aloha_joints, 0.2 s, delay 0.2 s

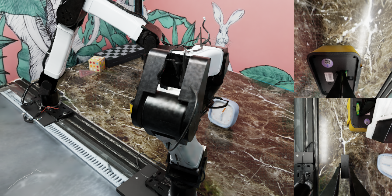R joints 18 55 41 -63 -22 -72, 147 -191 108, 8 41 -91, 100 1 10, 19. L joints -55 115 86 -59 0 32, 213 -16 52, 1 -4 -100, -100 -2 -1, 2. Camera -406 -567 579, 62 59 -51, 69 -73 0
[-0.955, 2.008, 1.505, -1.026, 0.008, 0.560, 0.02, 0.308, 0.958, 0.712, -1.101, -0.376, -1.264, 0.20]

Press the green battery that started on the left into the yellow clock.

[-0.957, 1.996, 1.479, -1.035, 0.005, 0.558, 0.02, 0.308, 0.958, 0.712, -1.101, -0.376, -1.264, 0.18]
